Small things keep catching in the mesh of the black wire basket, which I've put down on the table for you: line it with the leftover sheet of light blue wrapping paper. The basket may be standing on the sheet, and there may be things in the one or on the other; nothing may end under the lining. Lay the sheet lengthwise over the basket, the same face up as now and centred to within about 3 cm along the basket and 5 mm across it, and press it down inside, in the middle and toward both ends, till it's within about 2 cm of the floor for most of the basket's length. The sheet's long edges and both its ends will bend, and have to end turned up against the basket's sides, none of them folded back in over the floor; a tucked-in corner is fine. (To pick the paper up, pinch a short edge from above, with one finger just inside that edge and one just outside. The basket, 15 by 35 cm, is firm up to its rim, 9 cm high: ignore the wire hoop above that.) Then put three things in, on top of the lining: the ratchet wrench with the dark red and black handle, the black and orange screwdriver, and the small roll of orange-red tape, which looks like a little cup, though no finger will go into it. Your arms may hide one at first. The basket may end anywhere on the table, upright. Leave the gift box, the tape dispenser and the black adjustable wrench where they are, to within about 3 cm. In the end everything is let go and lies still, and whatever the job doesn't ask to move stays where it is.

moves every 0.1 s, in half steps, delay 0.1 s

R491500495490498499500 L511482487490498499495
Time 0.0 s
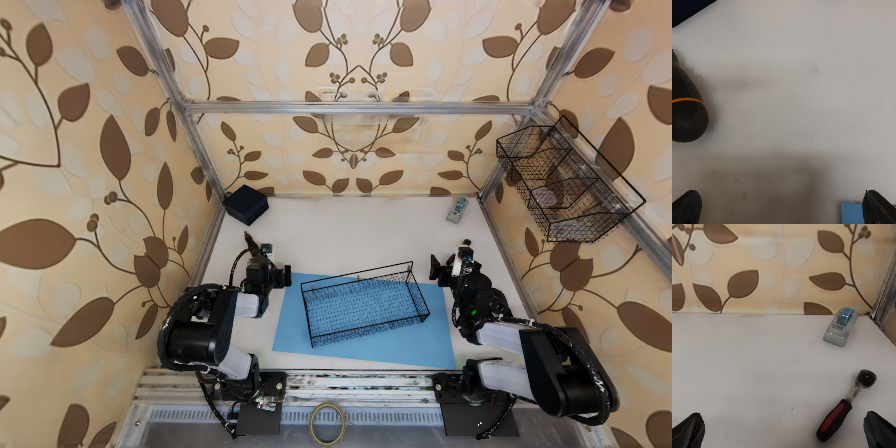C551 R589685371500518598600498500093 L447710374504559580600497498094

R485500489480498498500 L520466472482496498495
R476496484468496497491 L528444459474494496492
R468494483457494496491 L530436451469492495495
R470510475445496495490 L528456433457488496491
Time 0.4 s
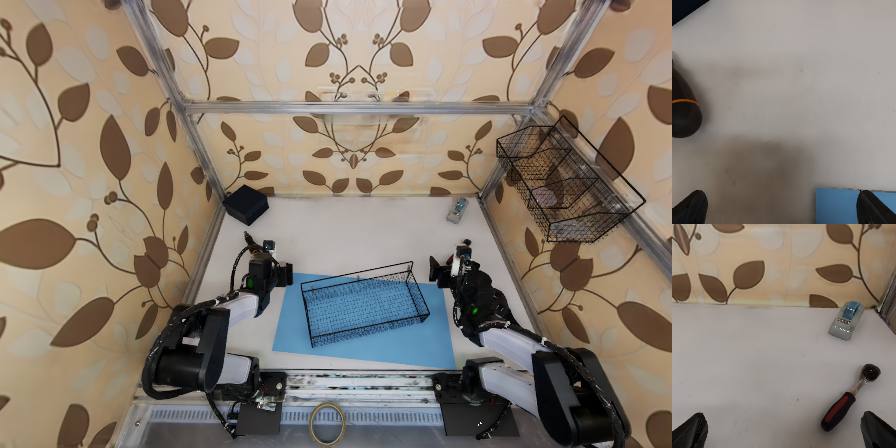C551 R585682369497526597600497504085 L452700372506563577600494497084

R473532464435498494494 L527478417450486498494
R474542456431498492492 L526488407446484499491
R476540452431500492494 L523488404446482501494
R478532452433500492491 L523484402448482501491
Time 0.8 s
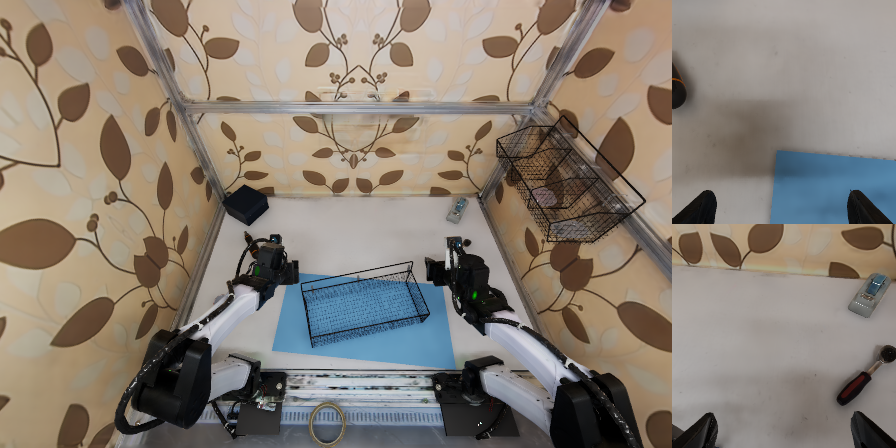C551 R579683366493551586599496510075 L460694363506578563600492500073

R477528450435500492494 L521480402450482502494
R479526448435500492492 L521482398452480502491
R479522444437498492494 L521484398452480504493
R479516444437498492491 L521492396450478506491
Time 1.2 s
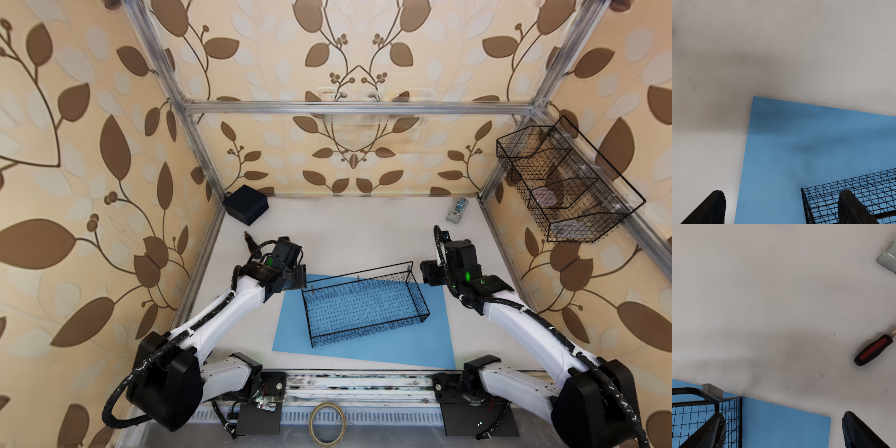C551 R574685361493574567599496514065 L468689351506589546599490505061

R477514442437498492494 L519496398451478508494
R475512440441496493491 L515500402453478510491
R479512442445496493494 L512500409457480510493
R485510445453498494500 L507500421463482507500
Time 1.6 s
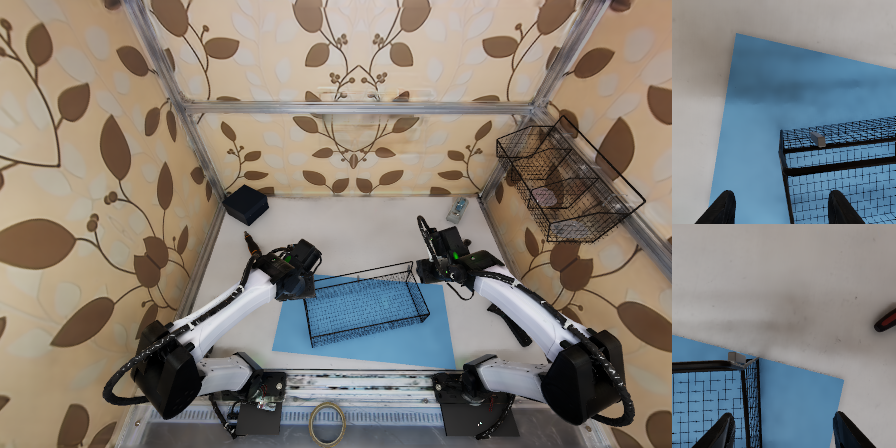C551 R569686357494589545598497518054 L475687339503596528599493512050

R486506451457498494494 L504498431466484507495
R488502455463498495494 L501498440470486507495
R488500459468498497500 L499496448474488506500
R491498463472498497500 L498498454478490506500
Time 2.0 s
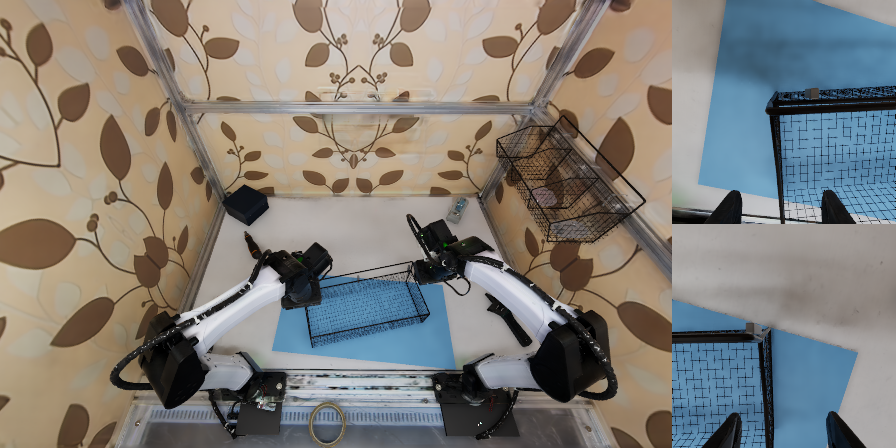C551 R567687353496595529598498520049 L478687332502598518598495518045

R491498467474498496500 L496498460480492506500
R494498472478498498500 L493498466483494508500
R493498470478498498500 L490498473487496507500
R491496469476498496500 L488498477489496507500
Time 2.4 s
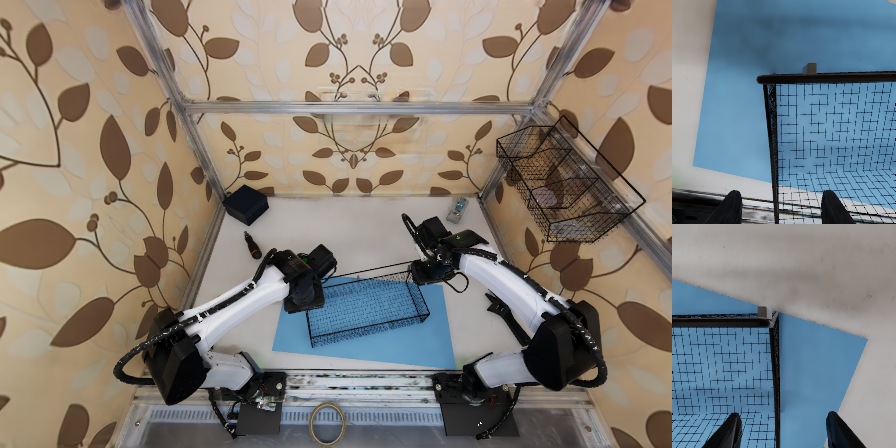C551 R566687350496598521598500521049 L480687330501599513598496520045

R489494469474498496500 L486500479491496507500
R491496471478498496500 L486498481491498507500
R497498472482500498500 L486498483491498507500
R502496476486500497500 L486498483491498507500
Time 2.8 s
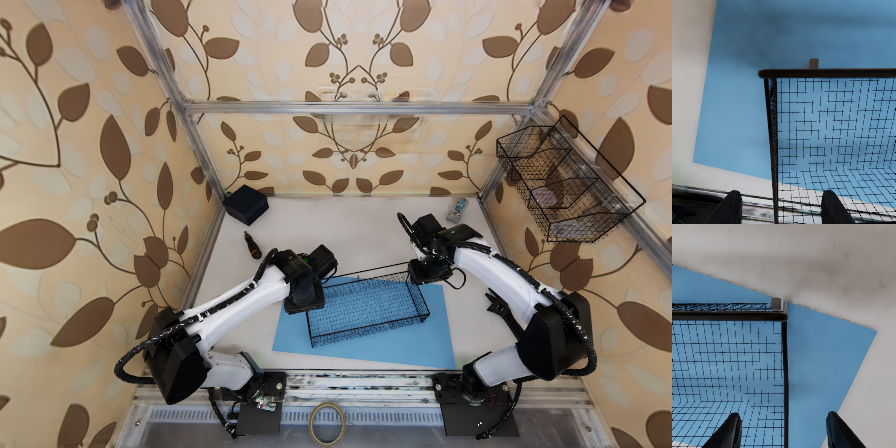C551 R564687349496599514598501522049 L480687329501599512598497521045

R502496480490500497500 L489500485492498505500
R501496484492500497500 L491500489494498505500
R501496484492500497500 L493502493
R501496488492500499500 L498500496
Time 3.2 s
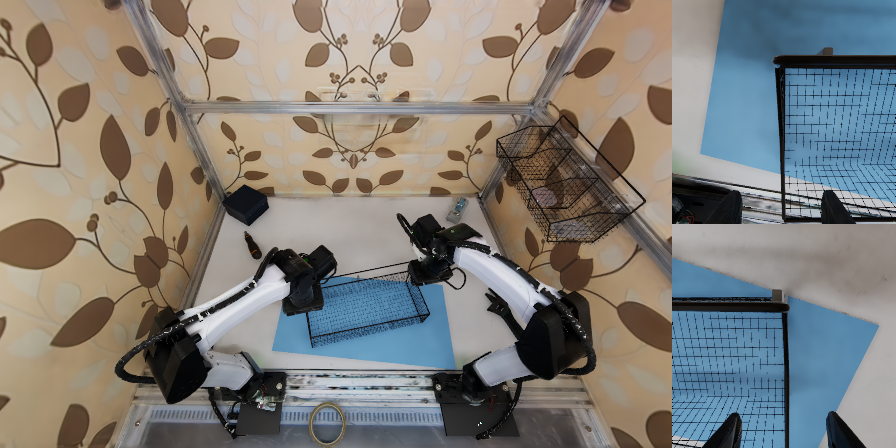C551 R564686348497599512598500522049 L478686327498600509598500522045

R501498492
R501500494
R502500496
hold
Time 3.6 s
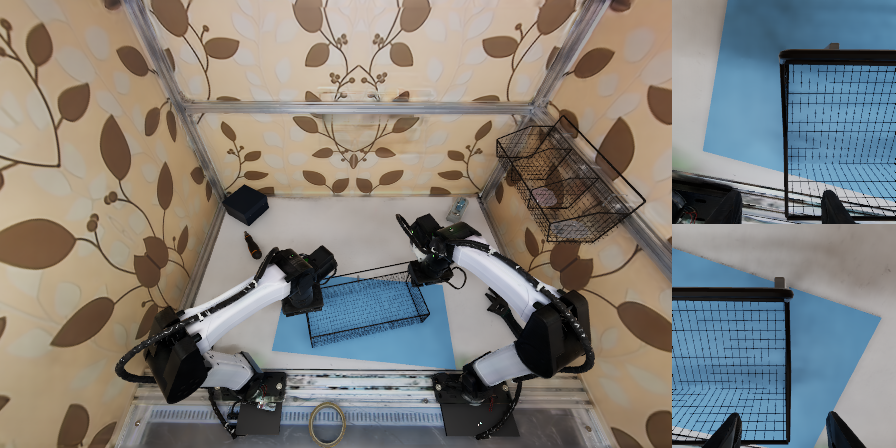C551 R564686347497600509598500522049 L478686327498600509598500522045

hold
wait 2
R504524502 L504524502
R506548499 L508546499
R508548497 L506546497
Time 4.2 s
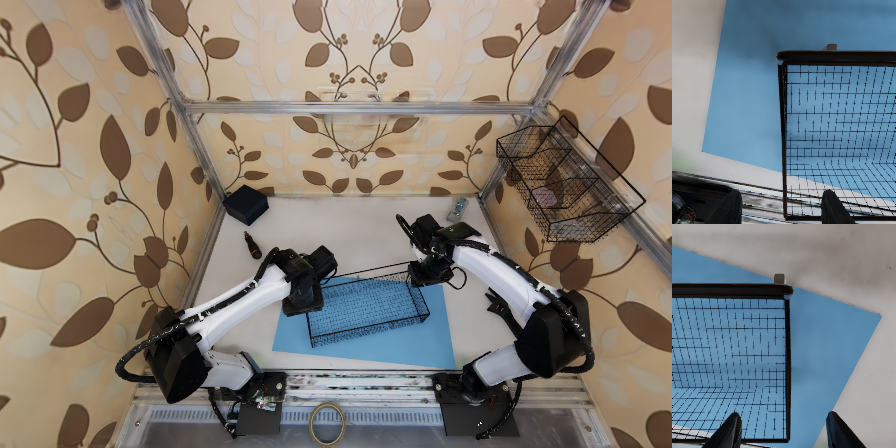C551 R564688346497600509598501522049 L479688327499600509598499522045

R506552497 L502554498
R502546504 L504550502
R504550502 L502552502
R504542502 L502542502
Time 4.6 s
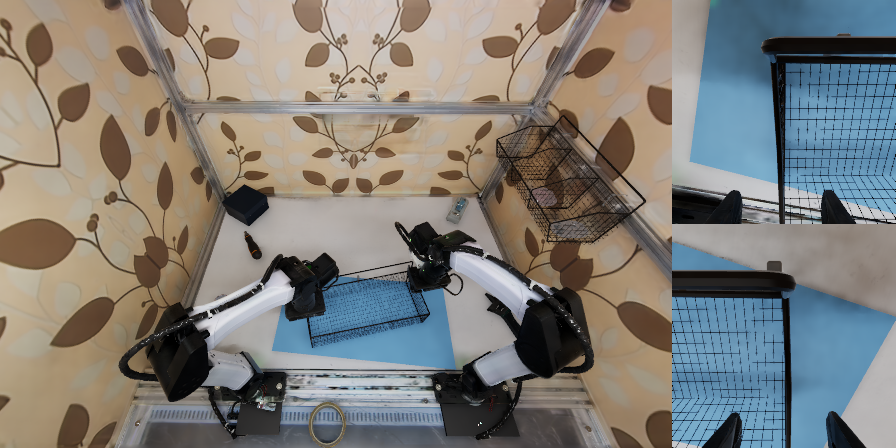C551 R564695345498600508598500522049 L479695326498600508598501522045

R502536504 L502536504
R502534504 L500532502
R502534502 L498532498
R504534498 L496532498
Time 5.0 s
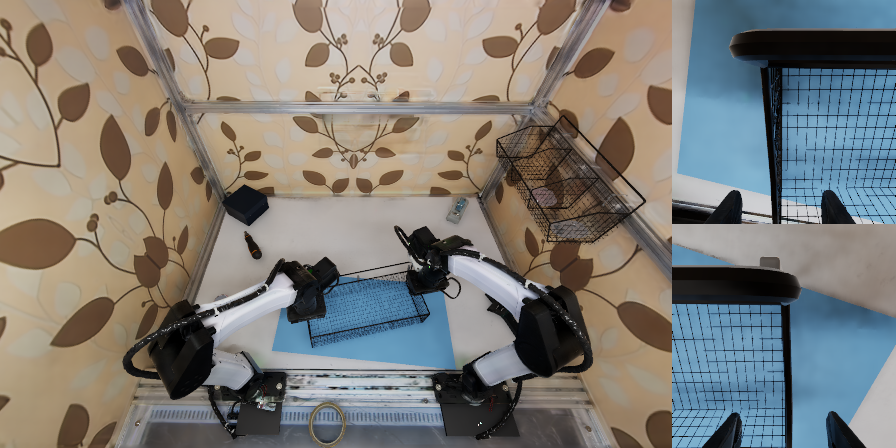C551 R564699346497600509598501522049 L480699327499600509598500522045

R504532498 L496530498
R506532497 L496530498
R506530497 L496528498
R506526497 L496522498
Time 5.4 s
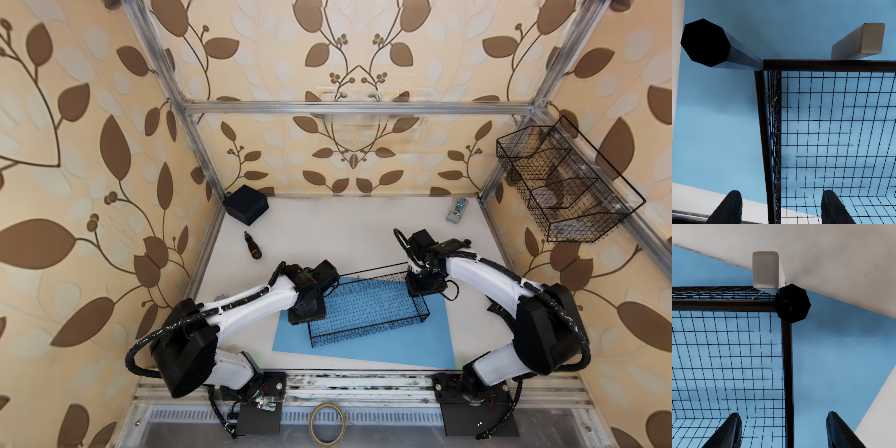C551 R564702346497600509598501522049 L480702327499600509598499522045

R506520495 L496518498
R506516495 L494514497
R505514493 L491514495
R505514493 L491514495
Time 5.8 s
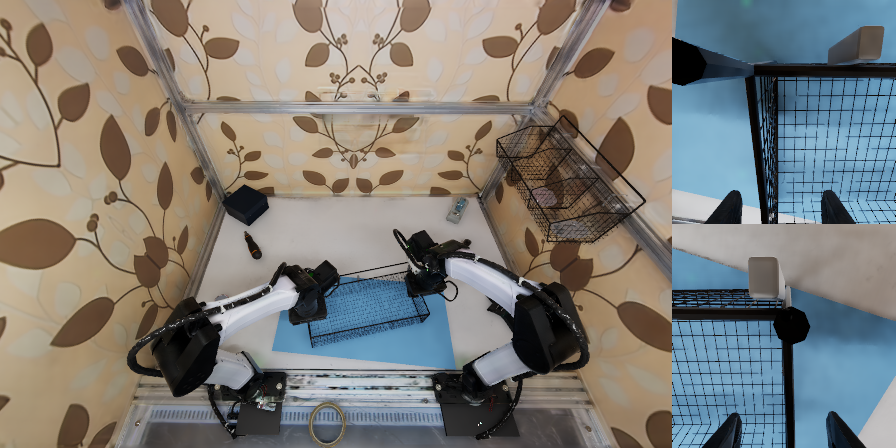C551 R564702346497599510598501522049 L480702327499600510598499522045

R507514493 L491512495
R505512493 L494508497
R504508496 L496504498
L498502500
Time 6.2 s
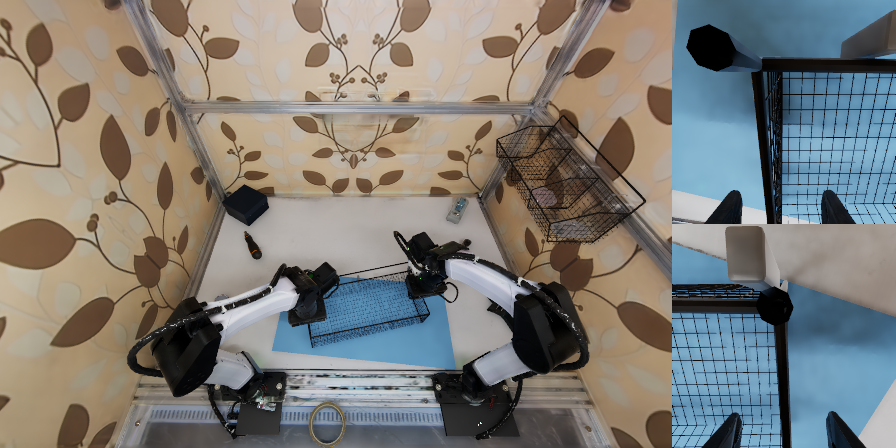C551 R565704345497600509598501522049 L479704326498600509598500522045

hold
hold
R500500500498500498460 L498500500500500500460
R500500500498500498460 L498500500500500500460
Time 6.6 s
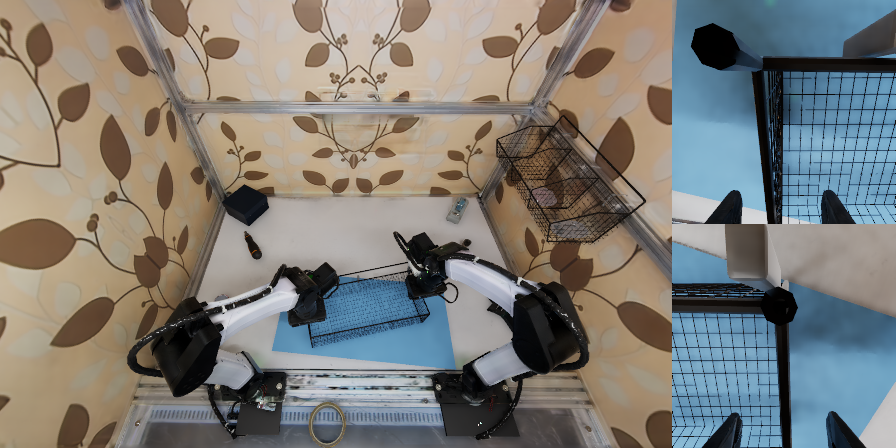C551 R565704346497600509598501522028 L479704326498600509598500522022

R500498500498500498473 L498500500500500500479
R498496502500500500493
R498494504
R498494504
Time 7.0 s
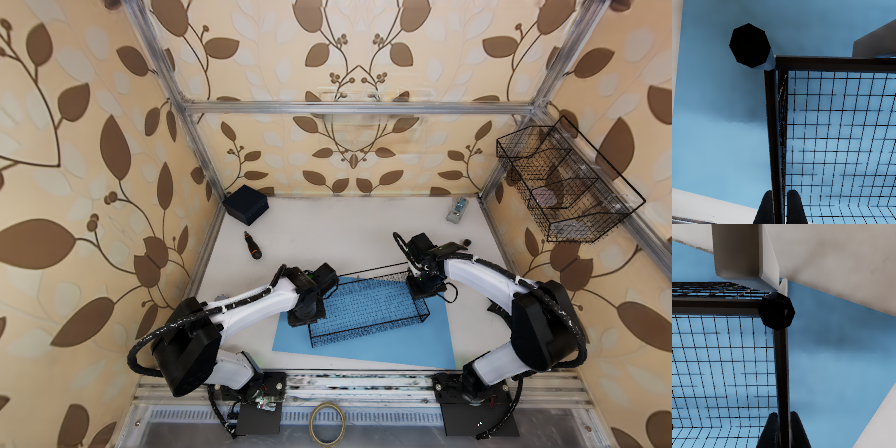C551 R565705345498600508597500522004 L479704326497600509597501523004

R498468502 L502474500
R498444502 L502450498
R497422512 L501428514
R494406525506504501498 L497408530502504500497
R492422543508508503498 L491422559506508501497
R491450551506510503498 L487446579506512503497
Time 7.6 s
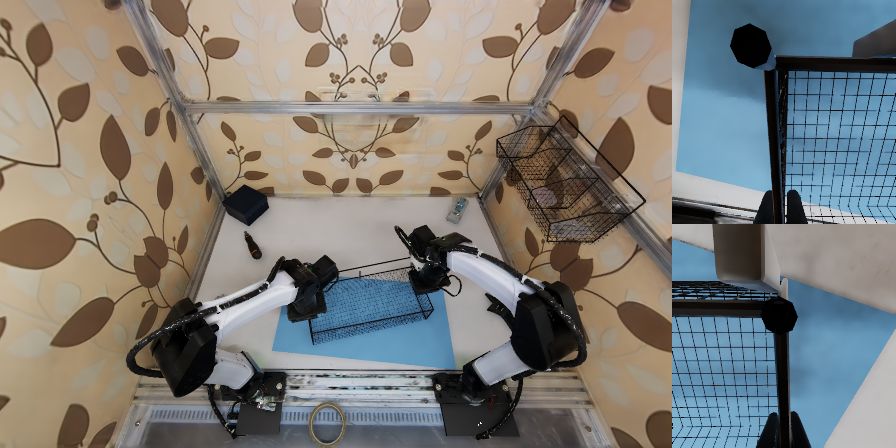C551 R566695347500600506598499521004 L479695329499600507598499522004

R494474545506510503498 L490472571504512502497
R492480549506512503498 L493480577504514502497
R493476553508512503498 L493478583506514501497
R491470555510512503498 L495474579508512501497
